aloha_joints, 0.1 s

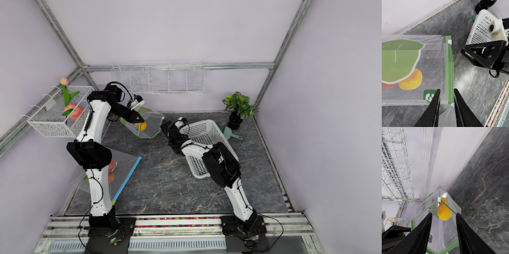R joints 43 127 89 21 16 80, 498 86 156, 88 40 -27, -13 -34 -93, 46. L joints 0 133 146 -88 31 37, 482 220 213, 22 -54 -81, -68 -68 26, 21. Camera -52 -61 791, 64 -1 -77, -2 -100 0
[-0.001, 2.322, 2.553, -1.535, 0.549, 0.645, 0.23, 0.746, 2.211, 1.549, 0.375, 0.285, 1.404, 0.51]

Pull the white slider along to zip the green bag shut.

[-0.001, 2.322, 2.553, -1.535, 0.549, 0.645, 0.18, 0.740, 2.177, 1.543, 0.366, 0.293, 1.420, 0.40]
